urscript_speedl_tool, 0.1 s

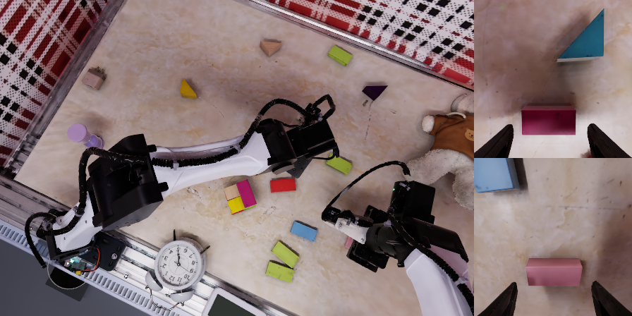R 288 726 -13, -1 100 0, 47 0 88, 75. L 124 727 194, 21 93 30, 81 1 -58, 75. Camera 766, 1 97 23, 100 -1 0

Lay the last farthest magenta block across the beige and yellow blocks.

speedl(in_tool([0.000, 0.000, 0.000, 0.00, 0.00, 0.00]), a=5) # right
rq_move(50) # right
speedl(in_tool([0.010, -0.005, 0.003, 0.01, 0.02, -0.04]), a=5) # left
rq_move(55) # left
